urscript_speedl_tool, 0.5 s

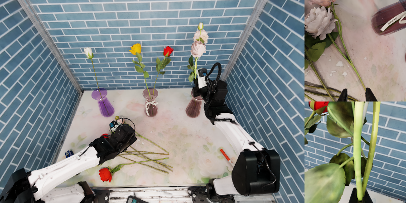R 224 505 557, -24 10 97, 95 -20 25, 5. L -126 701 324, 22 75 63, 74 -54 39, 23. Camera 846, -1 78 63, 100 2 0

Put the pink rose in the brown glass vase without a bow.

speedl(in_tool([-0.122, 0.012, 0.022, -0.10, -0.12, 0.15]), a=5) # right
rq_move(255) # right
speedl(in_tool([-0.019, -0.030, 0.002, 0.36, -0.08, -0.30]), a=5) # left
rq_move(193) # left
